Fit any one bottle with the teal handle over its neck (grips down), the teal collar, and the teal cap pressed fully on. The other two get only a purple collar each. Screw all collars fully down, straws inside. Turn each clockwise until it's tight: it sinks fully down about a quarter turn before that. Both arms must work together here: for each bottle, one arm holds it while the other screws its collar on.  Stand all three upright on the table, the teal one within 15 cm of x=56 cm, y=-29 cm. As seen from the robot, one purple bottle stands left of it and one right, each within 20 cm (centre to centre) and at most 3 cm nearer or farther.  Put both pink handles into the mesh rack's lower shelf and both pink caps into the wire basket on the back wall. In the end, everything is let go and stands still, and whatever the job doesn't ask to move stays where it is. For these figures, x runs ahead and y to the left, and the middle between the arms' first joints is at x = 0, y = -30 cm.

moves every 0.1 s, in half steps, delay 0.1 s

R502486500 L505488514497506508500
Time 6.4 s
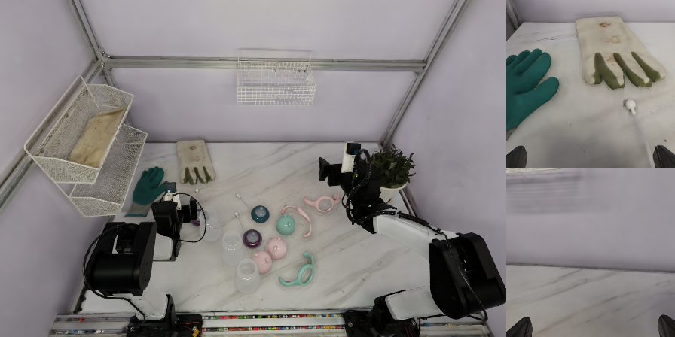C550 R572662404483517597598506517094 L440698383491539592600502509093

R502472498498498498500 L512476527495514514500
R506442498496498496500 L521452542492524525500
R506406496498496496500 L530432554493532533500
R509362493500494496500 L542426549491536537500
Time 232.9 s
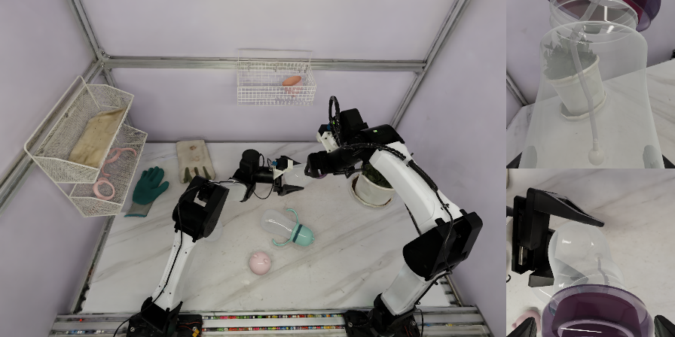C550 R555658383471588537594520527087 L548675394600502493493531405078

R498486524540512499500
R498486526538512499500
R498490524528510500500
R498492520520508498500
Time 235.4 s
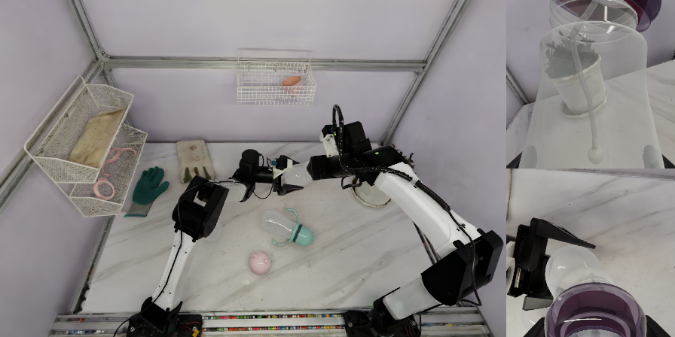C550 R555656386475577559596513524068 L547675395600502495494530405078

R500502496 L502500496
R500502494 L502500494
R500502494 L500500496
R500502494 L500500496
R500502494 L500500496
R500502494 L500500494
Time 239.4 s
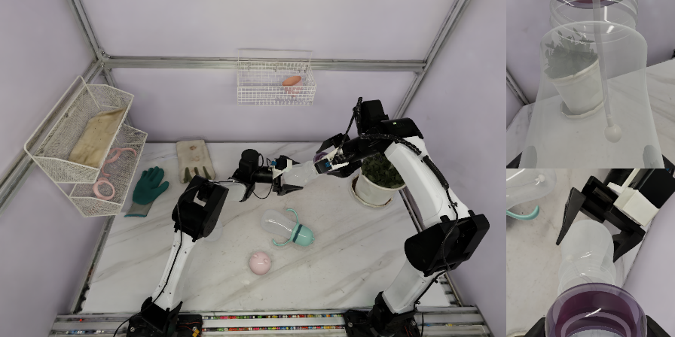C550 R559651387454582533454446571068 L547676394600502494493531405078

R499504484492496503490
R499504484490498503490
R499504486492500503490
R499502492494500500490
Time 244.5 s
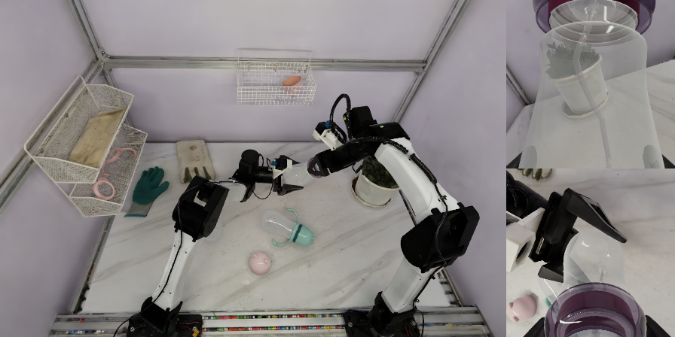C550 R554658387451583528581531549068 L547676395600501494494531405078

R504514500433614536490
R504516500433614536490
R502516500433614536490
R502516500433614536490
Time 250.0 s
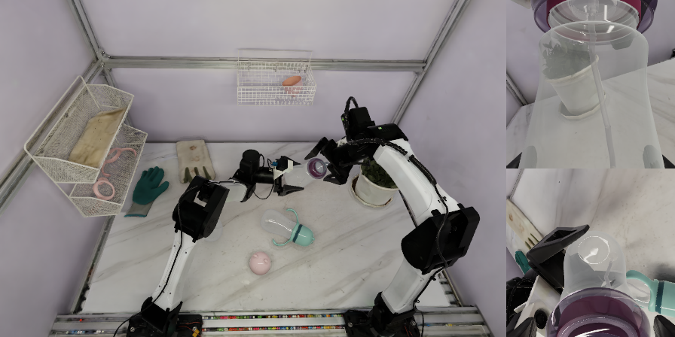C550 R553658387454583530569555453087 L548676394600502493493531405078

R500492504541506481500
R503480512547516482500
R506474520549524484500
R510476525549528486500
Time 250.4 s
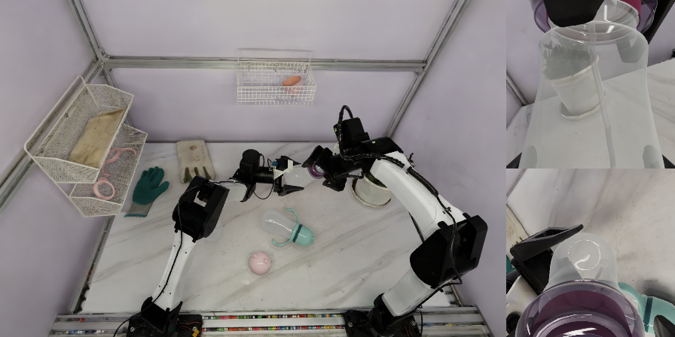C550 R552662385463583541576553462087 L548676394600502493493531405078

R510480527549532486500
R512478527545530488500
R512474525541528491500
R512470525534520495500
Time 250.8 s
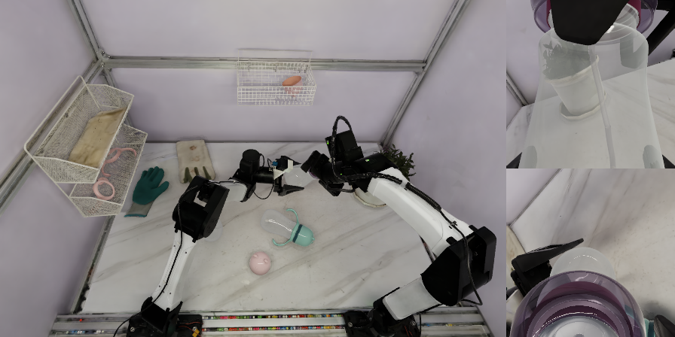C550 R551663386475577558577552463087 L548676394600502493493531405078

R512470519524514498500
R511474515518510501460
R509478509514508503460
R508482503510506503460
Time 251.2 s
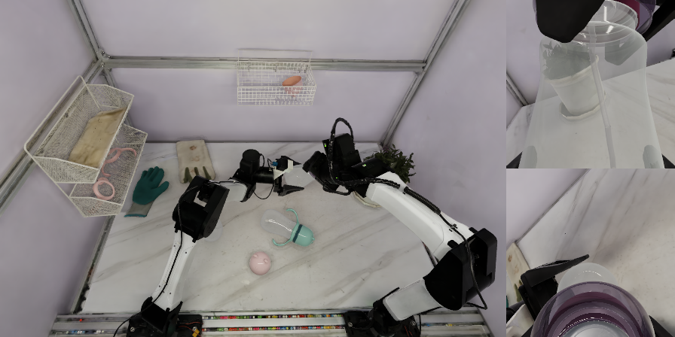C550 R552661389480573566576554464068 L548676394600502493493531405078

R508484503508506501460
R508484503508504501460
R508486503506504502460
R506488504506504502490
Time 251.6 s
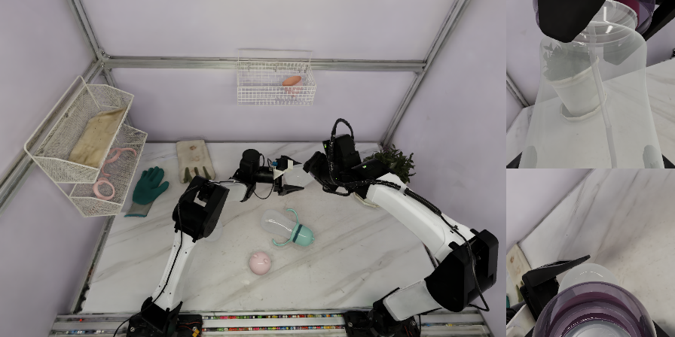C550 R552661388480571567576555465066 L548675394600501493493533406078

R504488504 L500506500
R504490504 L500506500494500500490
R504490504 L500506500494500502490
R502490504 L500508500494500502490
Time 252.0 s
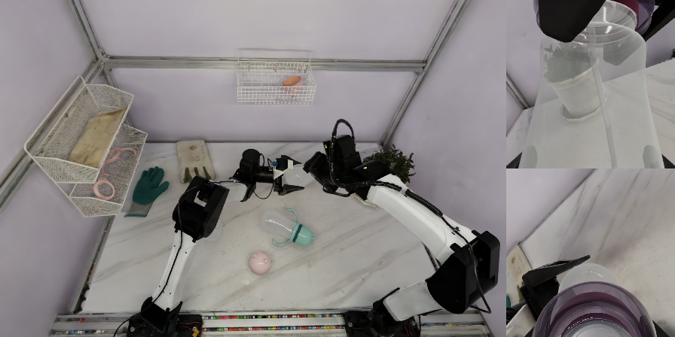C550 R552660388480571568576555465066 L548675394600501492493533406078

R502492504 L500508500494500502490
R502494504 L500510500494500502490
R502494504 L500510500494500502490
R502494504 L500508500494500502490
R502494504 L498508500494500502490
R502494504 L500508500
R502494504 L500508502
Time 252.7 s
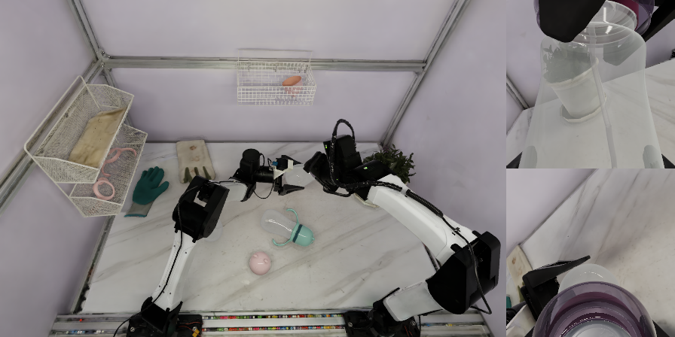C550 R552660388480571568575555465066 L548674394600501492492533406078

R502494504 L498508502
R500494504 L498508502
R500494504 L498508502
R500494504 L498508502
R500494504 L498508502
R500494502 L498508502
R500494502 L498508500
R500496502 L498508500
R500496502 L498508500
R500496502 L498508500
R500496502 L498508500
R500496502 L498508500
R500496502 L498508500
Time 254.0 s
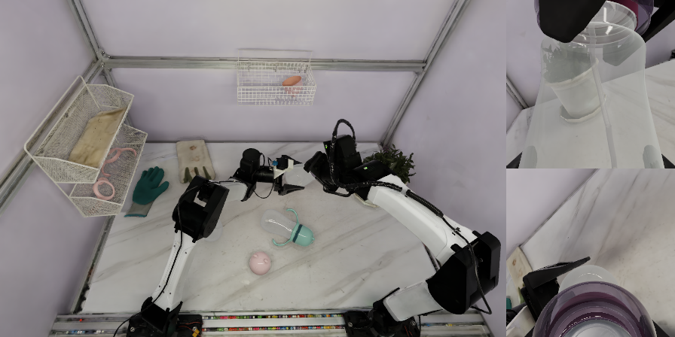C550 R552660388481570568575555464066 L548674394600501492492532406078

R500496502 L498508500498500500516
R498496502 L498508500498500500516
R498496502 L498508500498500500515
R490510495494496500490 L506498494508502497500
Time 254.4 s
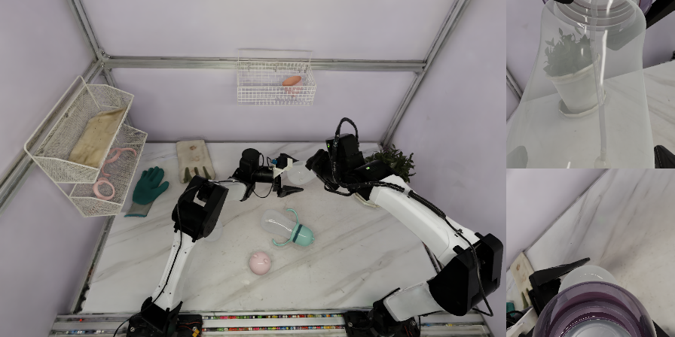C550 R554657390482567572574557465066 L547676395600503494494526404092

R487524493490494499490 L513494487514506497500
R487526491490494499490 L513492485514506497500
R487526493490494499490 L509490489514504495500
R487526493490494499490 L509492489512504495500
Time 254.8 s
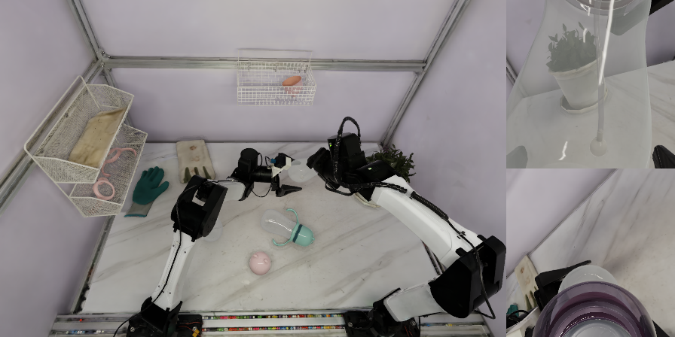C550 R554656390482566573574558465066 L546676396600503496495525403093

R489524493490494499490 L509490489512504495500
R491522493490496499490 L509490489510504497500
R495514492494496498490 L507490491508504497500
R500504494 L502496498
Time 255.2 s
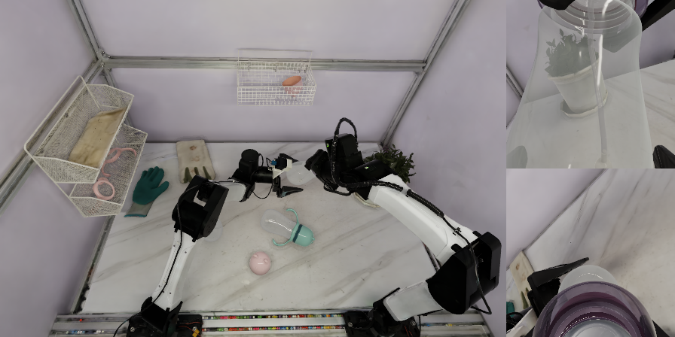C550 R553659390481569570574556464066 L547676394600502494494530405093

R500496496 L494498504
R500496496 L495500508
R502496498 L496500506
R502496498 L498500506
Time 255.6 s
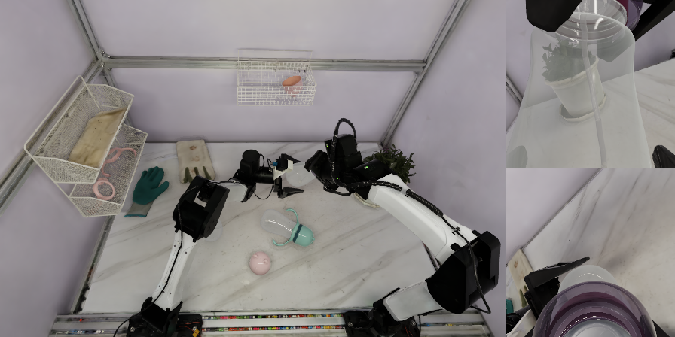C550 R553660389481570569575556464066 L548675394600501492492532406093

R502496498 L498500504
R502496498 L498502504
R502496498 L498502504
R502496498 L498502504
R502496498 L498500504
R502496498
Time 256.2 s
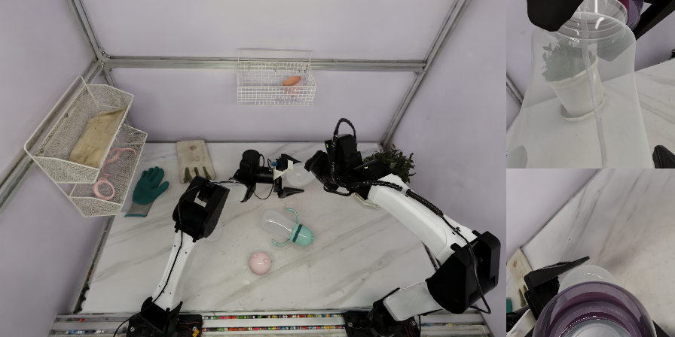C550 R553660389481570569575556465066 L548675394600501492492532405093

hold
hold
hold
hold
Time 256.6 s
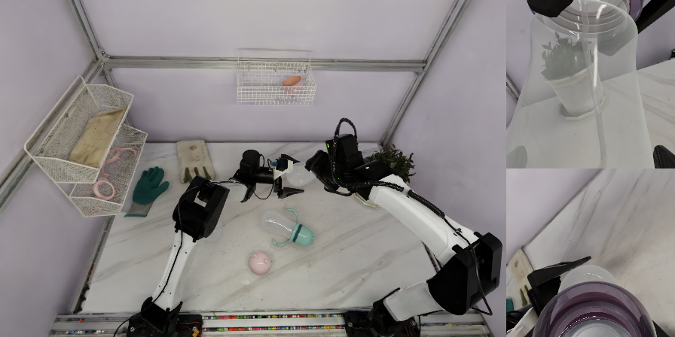C550 R553659389481569569575556465066 L548676394600502492492531405093

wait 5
R518512505
R539524507
R555538514498498498490
R564544521498498496490
R525540534495488486490 L486488503498490502500
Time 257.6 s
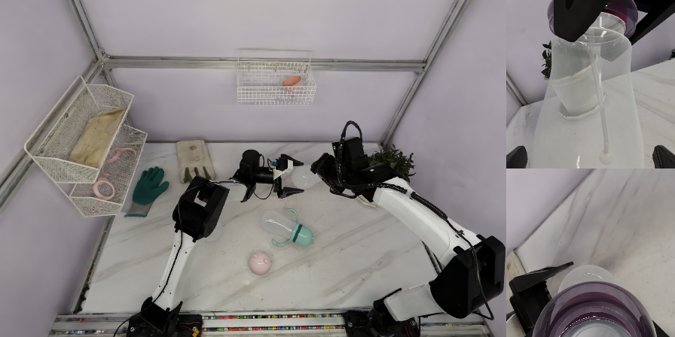C550 R560663389483571568575554463066 L548676394600502493493530405093

R485536541490480477490 L470478504494480502500
R452538552485474469490 L448468504490468505500
R440540553483474461490 L434452501488458505500
R444544547481474457490 L428448502488452505500
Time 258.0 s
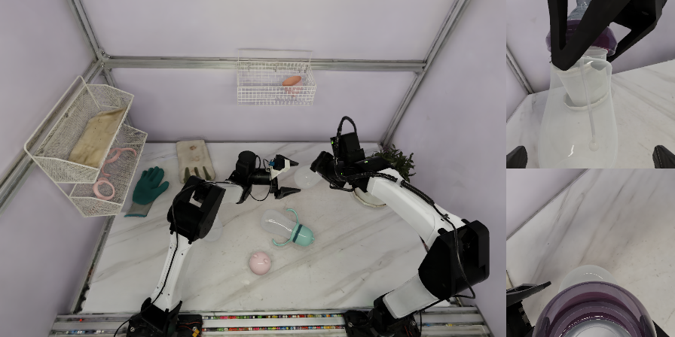C550 R559668396484575564583545467066 L543675394600504503502525403093

R451548544480478453490 L428454502488450505500
R457552544478478452490 L428470502484448505500
R461556541476480448490 L426482502483448507500
R465560535476480450490 L424488500480448506500
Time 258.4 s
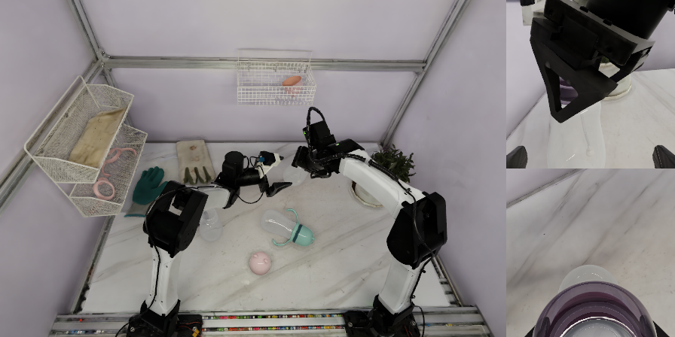C550 R548673405491582557594526477066 L532668394596508527525520405093

R470562528474480450490 L422486498480446506500
R487570511477486458490 L419488494482446503500
R500576502481490465490 L417492493482446503500
R515576489484496475490 L415498491482446501500
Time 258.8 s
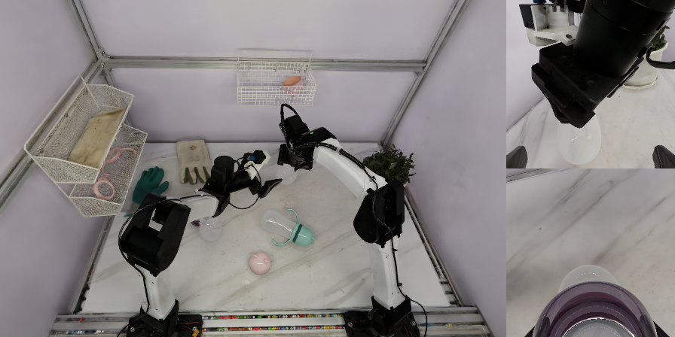C550 R540679412501586551599508486066 L520664393585514550549513414093

R515566493489500483490 L413502491480446500500
R513560493491500487490 L411508489480444500500
R510554497493502491490 L413510489482446499500
R506544500495502492490 L435512491486460499500
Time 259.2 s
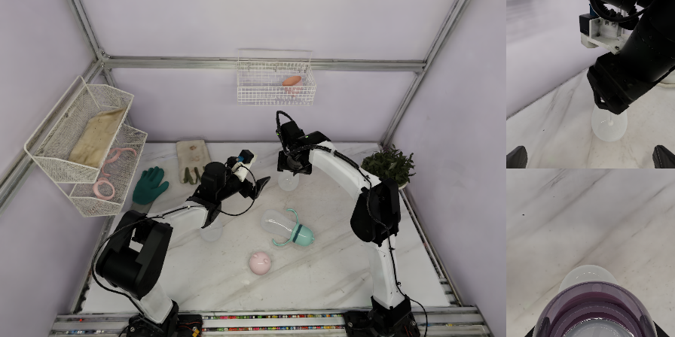C550 R541685410505588547599501488066 L508663391570519569569506428093

R506534502497502492490 L443514491488464499500
R506530502497502492490 L449518490488468499500
R506530500495502492490 L451518486490470499500
R508530497495502492490 L457510485492476499500
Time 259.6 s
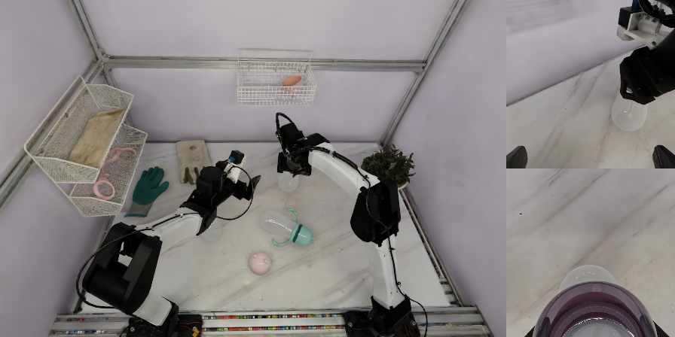C550 R541686410505588548599501488066 L500664390556524579581502442093

R508530497495502492490 L471508488496484500500
R506528498496502494490 L477508488496486500500
R504524498496500494490 L477510488496488500500
R502516498 L477512486496488500500
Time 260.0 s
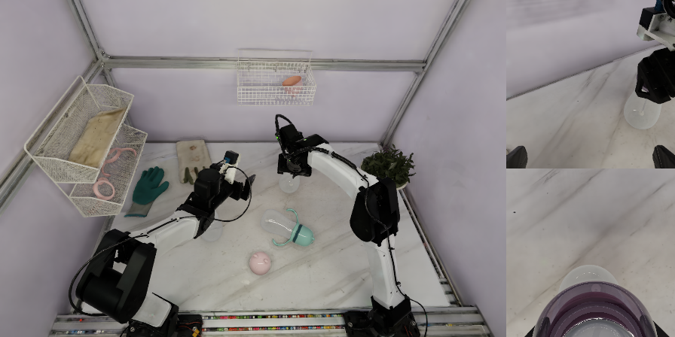C550 R542688410507588547599499487066 L496664390548526584587501450093

R500508498 L479508484496488498500
L477508486498488498500
L481506485498490498500
L487506487498494500500
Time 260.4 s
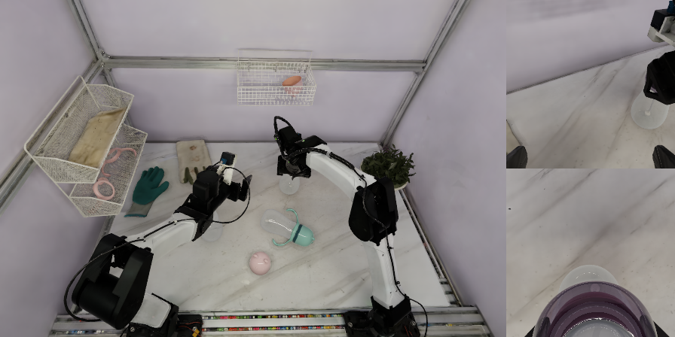C550 R542690410508588546599498487066 L493665389543527586589499455093

L491506489
L495506490
L497504490
L497504490
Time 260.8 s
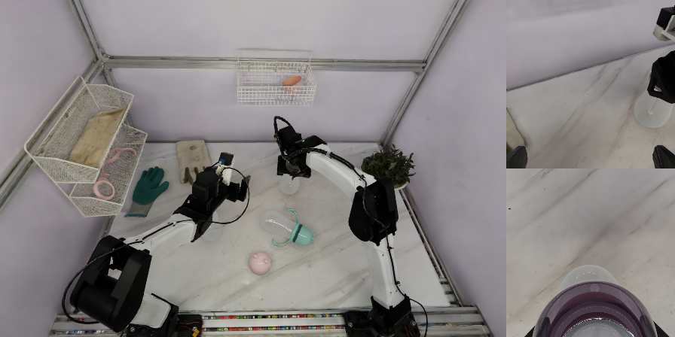C550 R542690410508588546599498487066 L492665389541528587590499457093

L497504490
L499502492
L500498496
L502496498
